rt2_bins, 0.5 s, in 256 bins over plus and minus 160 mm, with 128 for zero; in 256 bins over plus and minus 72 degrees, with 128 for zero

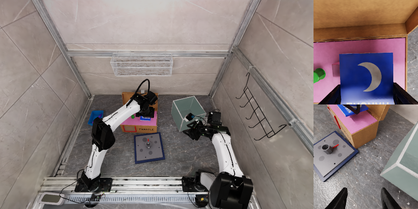R 269 -243 200, 46 61 -65, 79 -61 -1, 50. L 403 19 160, 34 0 -94, -6 -100 -3, 72. Camera -131 -48 905, 65 -1 -76, 0 -100 1

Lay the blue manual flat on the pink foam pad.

0 128 128 128 128 128 128 122 125 123 103 128 129 127 77
